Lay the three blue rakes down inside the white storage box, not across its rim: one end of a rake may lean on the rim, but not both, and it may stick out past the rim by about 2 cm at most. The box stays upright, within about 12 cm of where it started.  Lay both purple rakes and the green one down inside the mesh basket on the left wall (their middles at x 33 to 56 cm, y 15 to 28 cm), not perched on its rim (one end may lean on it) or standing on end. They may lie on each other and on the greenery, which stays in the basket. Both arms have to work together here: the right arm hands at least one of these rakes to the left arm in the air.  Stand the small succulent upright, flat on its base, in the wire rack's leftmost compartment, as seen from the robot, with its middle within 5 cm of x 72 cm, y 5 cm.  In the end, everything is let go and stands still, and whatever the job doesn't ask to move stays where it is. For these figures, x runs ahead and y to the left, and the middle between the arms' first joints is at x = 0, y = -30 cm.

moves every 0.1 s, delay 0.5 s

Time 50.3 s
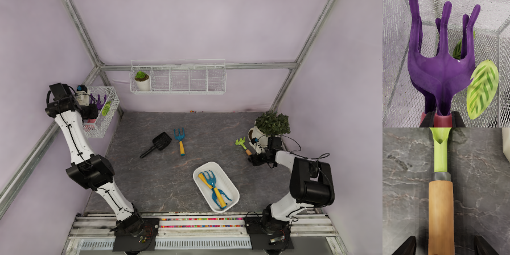C551 R594713370481588544593501538058 L378635391491574567599500513018

L504502493
L504501494
L503501494
L502500496
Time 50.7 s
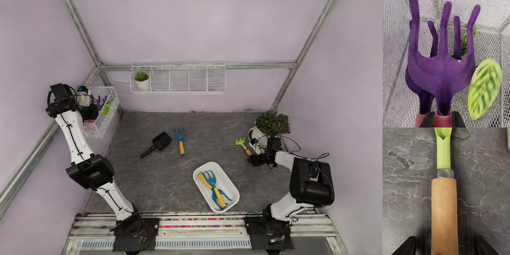C551 R594713370481588544593501537058 L378636391491574566599501513018

L502500497
L501500498
hold
hold
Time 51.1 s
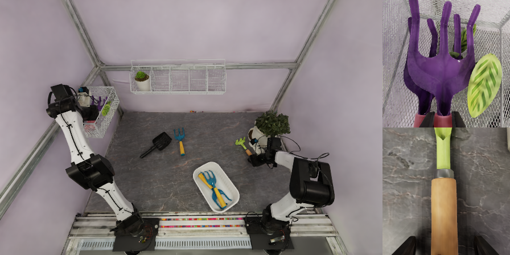C551 R594713370481588544593501537058 L378636391491575566599501512018

hold
hold
hold
R500500500500500500460 L500500500500500500518
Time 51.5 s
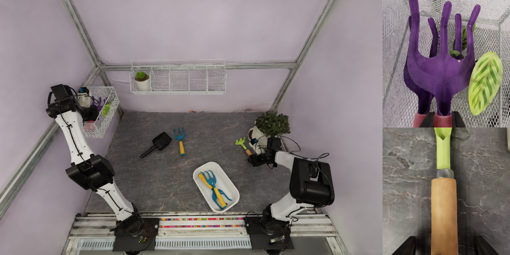C551 R594713370481588544593501537058 L379636390491576565599501512018

R500500500500500500460 L500500500500500500518
R500500500500500500460 L500500500500500500516
R500500500500500500477 L499499501
R500500500500500500477 L499499501
R500500500500500500477 L498499501
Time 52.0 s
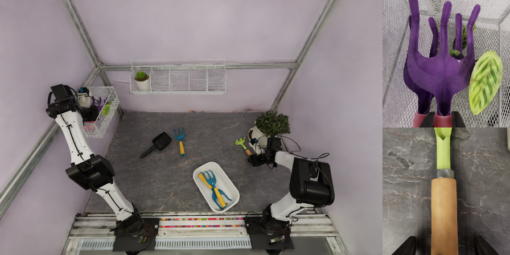C551 R594713370481588544593501537040 L379636390491576565599501512019

R499489501 L500488501504499502500
R498478501 L501477501507499502500
R485456506506495500490 L503458501514499505500
R474435511513490501490 L504441501522499507500
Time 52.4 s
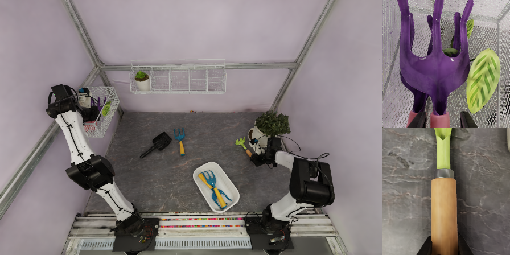C551 R594713370481588544593501537023 L379636389491576564599501512035

R456426521522483503490 L508430501527500508500
R443427527527479505490 L511428502529501508500
R431439529530474506490 L530438501522504497500
R425444533533471507490 L547451499515506486500
R424442537539470508490 L568468496507510470508
R423439539542468509490 L582483489500513458508
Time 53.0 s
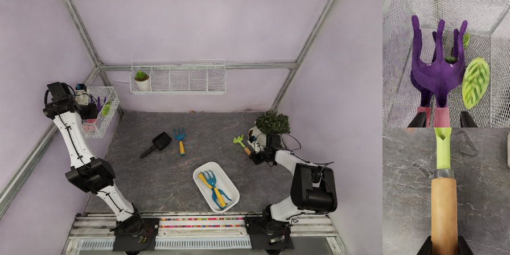C551 R587700371479585549590497544023 L381624387486566573599506514035

R422440539544467509490 L587502489491515449509
R421441538545466509490 L588515492484516443505
R420433539548465509490 L585529502477516441508
R419424539550465510490 L580540510472515441506
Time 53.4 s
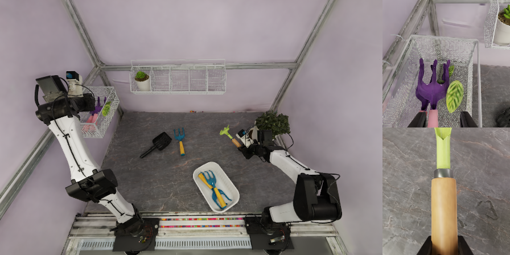C551 R564687378459569559575488565023 L392604385491550586599499511039

R419420536551465511490 L573545518468514443508
R420422531549466511490 L568546522466513445505
R422428525545468510490 L565543527464512449500
R424433522542470509490 L564544529462512452500
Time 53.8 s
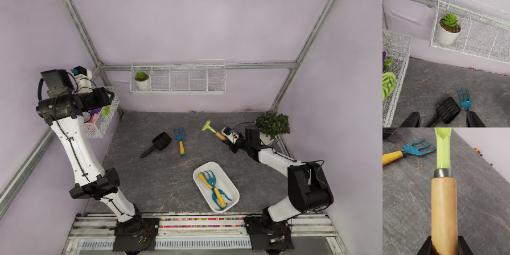C551 R539680388435546560552469580023 L418602381528551581590455498049

R432440517536474507490 L566543532461512456500
R441449514530479506490 L567545530459512459500
R459462508522485504490 L562539527465510466500
R472474505515490502490 L555533523470508472500
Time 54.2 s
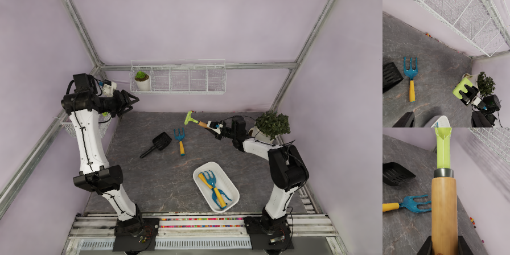C551 R512663401413517547530441575023 L440617386564551558556418511057

R487486502509494501490 L540520517480504481500
R495492502505497500490 L528510514489502487500
R499496501503498500490 L515506510495501492500
R500496502 L507503507497501494500
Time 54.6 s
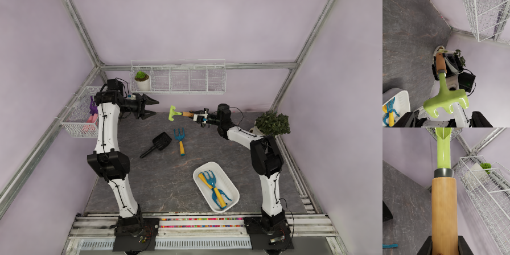C551 R491647407404499527518421559023 L461633395586540531527412540057

R500494503 L503500504498501495500
R500494503 L502500502498502495500
R500495503 L502500501498502495500
R501497502 L502501501498502496500
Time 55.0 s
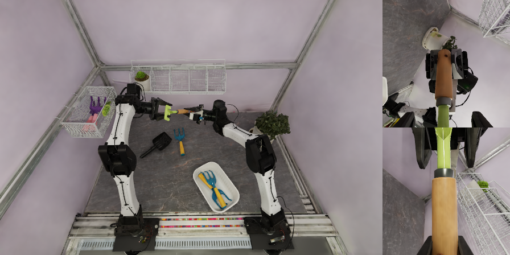C551 R487645406403497523515418556023 L472639398591534522518417553057

R501499502 L502502502498502496500
L501504502498501498500
L500504503
L500504503
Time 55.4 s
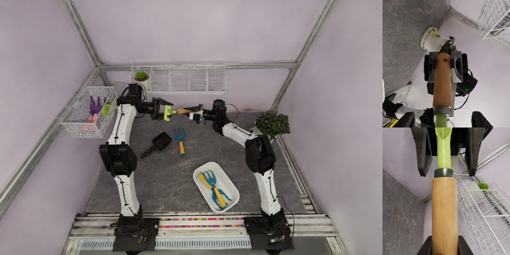C551 R487644407402496522515417554023 L473638399592533522517417553057

L499501502
hold
hold
hold
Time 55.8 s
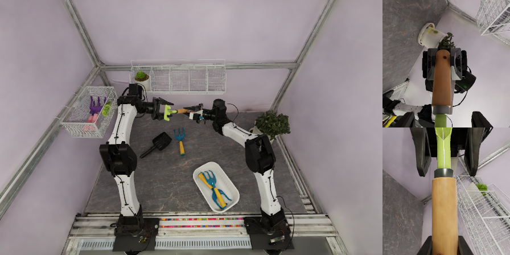C551 R487644407402496521515417554023 L473638399593530521515417554057

hold
hold
hold
hold
